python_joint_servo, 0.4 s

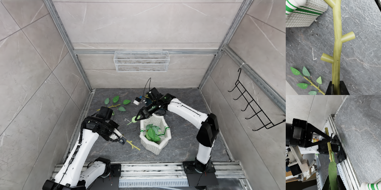R joints 42 108 99 -50 -56 16, 235 92 255, -34 82 -47, 48 -28 -83, 8. L joints -16 59 65 -80 9 111, 174 227 204, 21 -24 -95, -75 58 -31, 8. Camera -127 77 902, 65 -3 -76, -4 -100 1
right.servo_j([0.733, 1.880, 1.726, -0.879, -0.984, 0.288])
right.gripper.move(0.008)
left.servo_j([-0.281, 1.027, 1.127, -1.393, 0.165, 1.946])
left.gripper.move(0.008)

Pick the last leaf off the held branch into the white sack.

right.servo_j([0.719, 1.713, 1.611, -0.953, -0.797, 0.197])
right.gripper.move(0.000)
left.servo_j([-0.122, 1.202, 1.348, -1.460, 0.205, 2.056])
left.gripper.move(0.000)
